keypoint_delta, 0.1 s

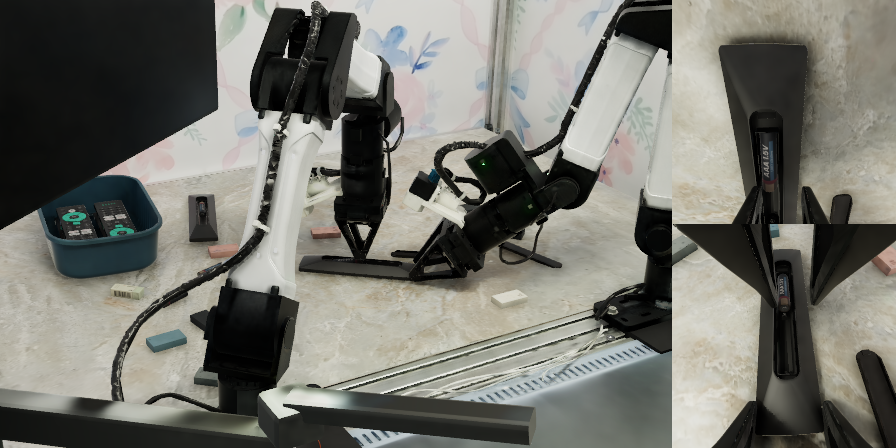R 130 621 1273, -77 62 15, 20 1 98, 43. L 45 601 1295, 2 100 3, 17 -3 99, 23. Camera 639, 1 40 92, 100 -1 0

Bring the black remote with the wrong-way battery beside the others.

R500500500502500511498499489 L501497497496501489497499498
